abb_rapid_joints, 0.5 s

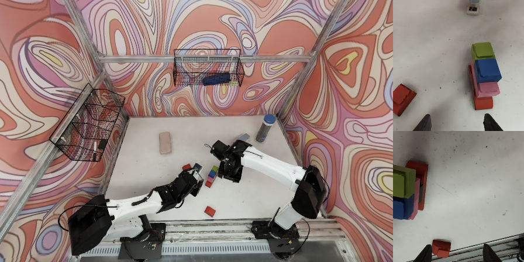R joints 47 94 78 -74 1 66, 201 -94 128, 0 0 -100, -34 -94 0, 52. L joints -58 68 26 6 -18 -12, 219 50 100, 66 -48 -58, -60 -80 -1, 53. Camera -116 59 876, 64 -1 -77, -2 -100 0
T_ROB_R: MoveAbsJ [46.8,94.3,78.2,-73.9,0.7,65.9], vmax, fine, tool0;
T_ROB_R: g_MoveTo 51.9;
T_ROB_L: MoveAbsJ [-57.5,67.9,25.6,5.6,-17.5,-11.6], vmax, fine, tool0;
T_ROB_L: g_MoveTo 52.8;

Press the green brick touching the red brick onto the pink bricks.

T_ROB_R: MoveAbsJ [60.3,68.7,53.1,-73.4,0.7,37.2], vmax, fine, tool0;
T_ROB_R: g_MoveTo 51.7;
T_ROB_L: MoveAbsJ [-37.9,86.8,57.1,-60.9,-0.4,20.9], vmax, fine, tool0;
T_ROB_L: g_MoveTo 52.0;
